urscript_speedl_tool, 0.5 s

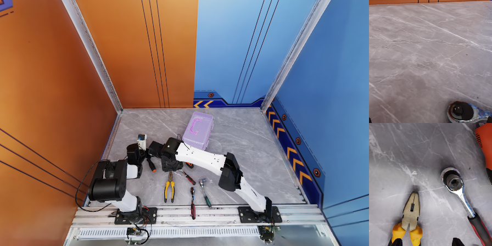R -65 770 348, -1 99 15, 98 -2 19, 42. L -233 804 514, 15 39 91, 99 -3 -15, 93. Camera 873, 0 76 65, 100 1 0

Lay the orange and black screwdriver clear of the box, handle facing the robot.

speedl(in_tool([0.109, 0.076, -0.043, -0.06, 0.16, -0.55]), a=5) # right
rq_move(141) # right
speedl(in_tool([0.000, 0.000, 0.000, 0.00, 0.00, 0.00]), a=5) # left
rq_move(0) # left
